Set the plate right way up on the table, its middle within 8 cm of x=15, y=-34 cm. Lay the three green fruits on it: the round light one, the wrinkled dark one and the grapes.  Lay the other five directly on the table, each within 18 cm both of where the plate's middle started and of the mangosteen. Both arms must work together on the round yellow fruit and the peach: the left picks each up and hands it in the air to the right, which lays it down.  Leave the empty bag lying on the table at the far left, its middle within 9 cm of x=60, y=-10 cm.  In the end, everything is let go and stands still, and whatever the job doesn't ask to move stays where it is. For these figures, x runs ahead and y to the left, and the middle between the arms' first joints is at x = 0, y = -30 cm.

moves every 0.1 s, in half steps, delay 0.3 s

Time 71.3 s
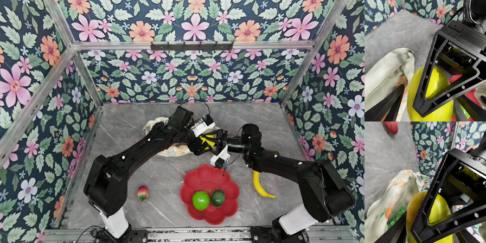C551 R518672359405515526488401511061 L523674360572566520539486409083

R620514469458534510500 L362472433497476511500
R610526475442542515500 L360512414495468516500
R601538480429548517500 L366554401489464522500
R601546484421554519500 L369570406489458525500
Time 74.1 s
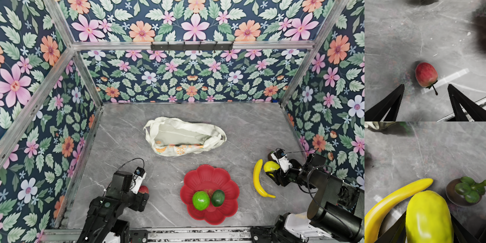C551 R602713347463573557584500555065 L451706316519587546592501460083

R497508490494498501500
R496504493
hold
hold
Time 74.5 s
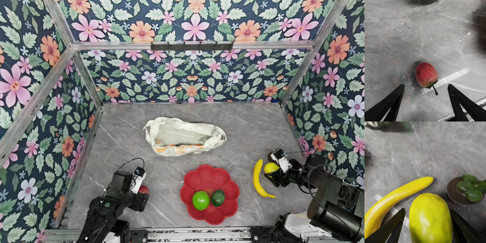C551 R602714346463574556584501555082 L451706316519587546592501460083

hold
R502496503
R502496503
R502496503
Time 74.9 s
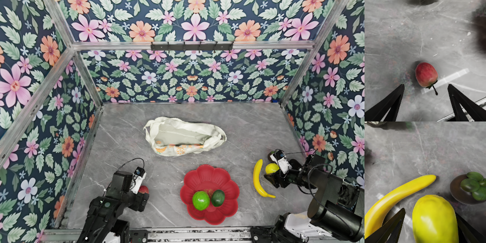C551 R602715345462575554583502555082 L451706316519587546592501460083

R502496503
R502496503
R502496503
R502496503
R506476499 L503500496499488498500
R508454493 L504500495499478498500
R511414482504500500500 L505506497500460500500
R510384474504498500500 L500512500500444500500
R476378477521480497513 L492528514501448502500
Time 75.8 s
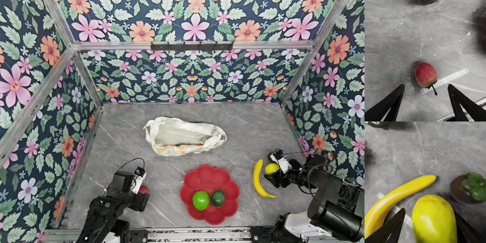C551 R602713345462575554583502555082 L452706316519587546592500461083

R437388482536462498513 L484542529503456501500
R404416492549448498507 L482546542507468501500
R394428507557442495500 L493538545511480499500
R392436517565440493500 L500516541512488498495
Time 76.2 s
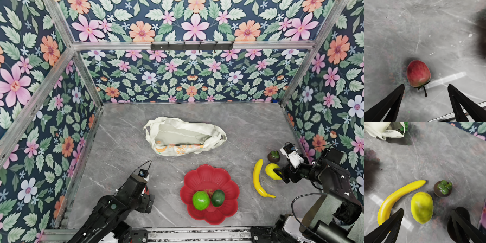C551 R606695345467572560582491556091 L455710314512589545597500474083

R398438523569440491500 L503498533514492497495
R406434528572442489500 L501488527511494496490
R409428530575442487500 L496490518510494497490
R409426530580442487500 L493494513506496499490
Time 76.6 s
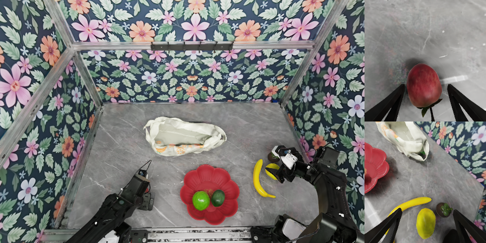C551 R591684345453558566563470572094 L454717317507589544599501483080

R411424529580442487500 L496496509504496500490
R414424527579444485500 L497496506504498500490
R420426525577448486500 L497498504503500501490
R436440520565456489500 L497500502501500502490
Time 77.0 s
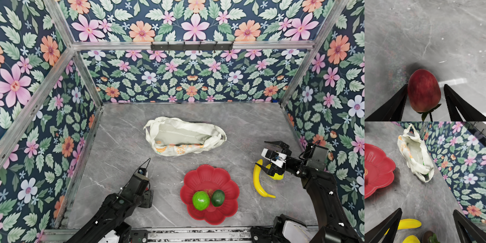C551 R577676349436540566538442572094 L454716320508588547599499485066

R449448515554464490500 L497500502501500502490
R470464508538478495500 L498500501501500502490
R481468504528486496500 L498500501501500502490
R491472500520492498500 L500500500501500502490
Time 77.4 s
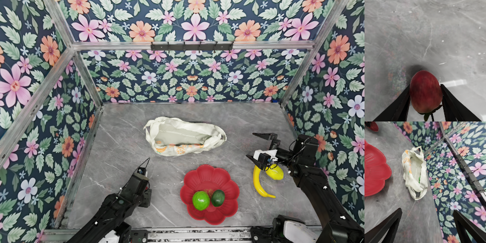C551 R565668353422525558517420557094 L454716320508587549599499485053

R493480499513494499500 L500500500500500500495
R493480499512494500500 L502500499500500500495
R493482499512494500500 L502500499500500500495
R496484500510496501500 L502500499500502500505
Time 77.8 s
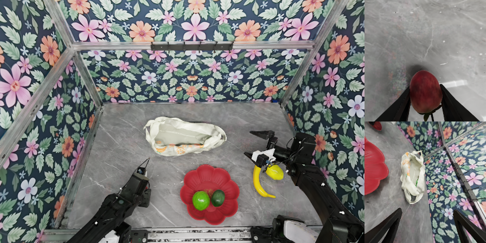C551 R563666354420521556512414550094 L453716320507587549599500486050

R497490499505498502500
R498494501
hold
hold
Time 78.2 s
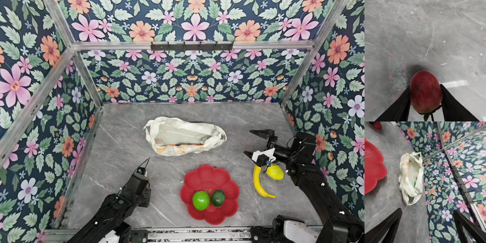C551 R562664354418518555511412546094 L453716320507587549599500486050

hold
hold
L502478499
L502456499
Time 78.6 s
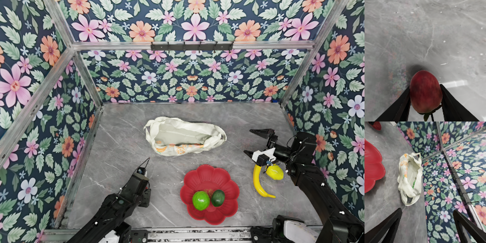C551 R562663354418517555511411545094 L453716320507587549599500486050

L506414503
L514378508499504498500
L549376525502520495500
L579394534501534490500
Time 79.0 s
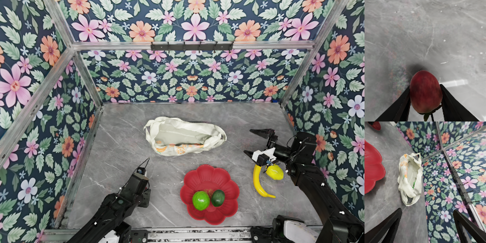C551 R562663354418517555512412546094 L453714320506587548599501486050

L610432544499550489500
L628446556501558486500
L645442570509562479500
L655430580517564472500
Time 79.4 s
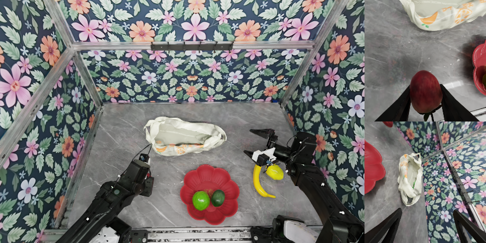C551 R562663354418517555512412546094 L461694326515584552597498477050

L662420583522566469500
L664416584523568467500
L666416583521570468500
L666418579521570468500
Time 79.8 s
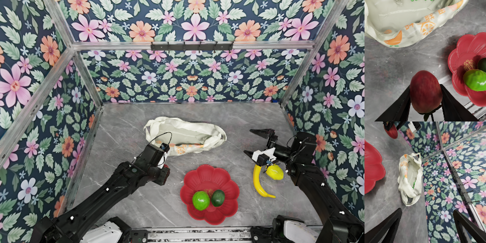C551 R562663354418517555512412546094 L479691336531585543587492451050

R478508501509492495500 L659420571519568469500
R454512500517482493500 L650424562517566470500
R413520505536468487500 L624434545515556473500
R390528512549460481500 L602444530512548477500
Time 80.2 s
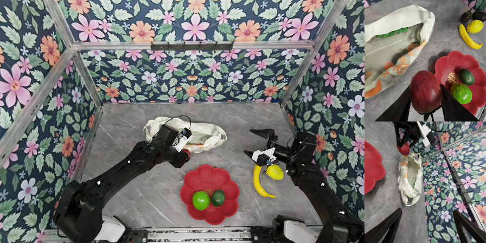C551 R562663354418517554511412546094 L502683351553577535567487427050

R366528518560458480500 L567460508509534483500
R359520527564460480500 L542468497505524488500
R376502540557476486500 L525478491501516490500
R394486553547492494500 L521478493501512493500
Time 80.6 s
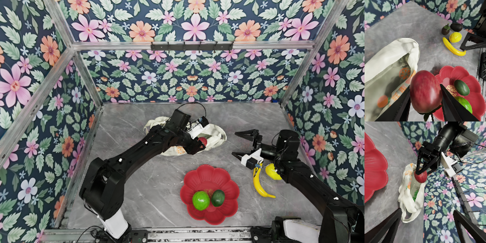C551 R546668353409517538498408538094 L518677360567570525547486413050

R423482550534504499500 L519480494501510493500
R440486545525508500500 L518482495501508493500
R468482537520510503500 L514486497499506494500
R487480530515510503500 L510494497
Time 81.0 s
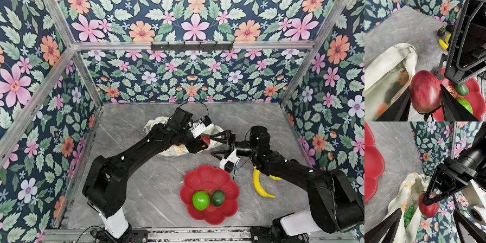C551 R525673355405518523486403520094 L521675360570568523542487410050

R498482524514508504500 L506496499
R499482519511506503500
R500484516509504504495
R499486514508502502495
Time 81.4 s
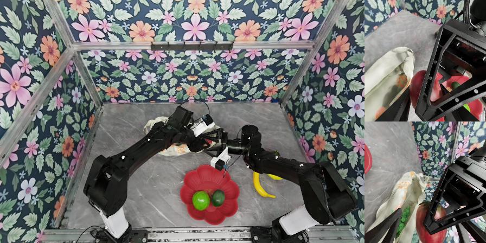C551 R519674358405518526486402515094 L522674360572566521539486409050

R498488513508502502490
R500490509505502502490
R500496504503502501490
R501500502500500500490
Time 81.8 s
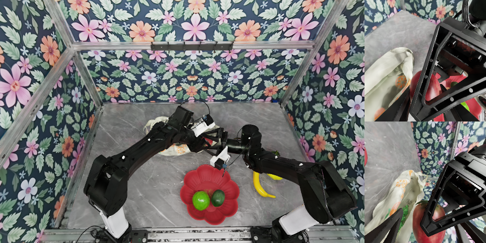C551 R519673360405516528487402513089 L523673359573566520539486409050

R501500502500500500490
R501502502500500500490
R500502500500500500490
R500502500500500500490
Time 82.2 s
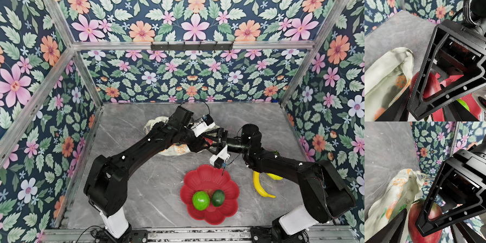C551 R519672360405515529488401511074 L523673359573566520539486409050

R502500499500500500490
R502500499500500500490
R501500497500500500490
R499498498500498500490
